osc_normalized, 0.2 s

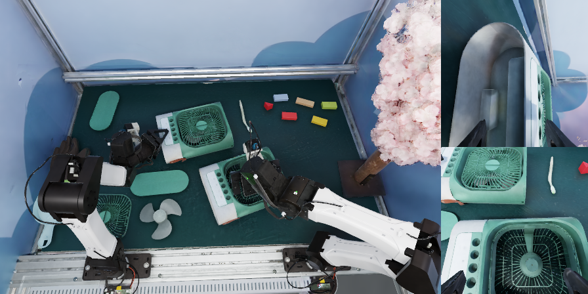R 233 -100 170, 68 25 -69, 29 -95 -5, 95. L 421 186 75, 75 -55 -35, 13 -40 91, 61. Camera -106 -4 894, 50 -2 -86, -4 -100 0

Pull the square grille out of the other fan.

[0.000, 0.000, 0.000, 0.000, 0.000, 0.000, -0.99, -0.014, 0.005, -0.008, 0.005, 0.015, -0.021, -0.30]
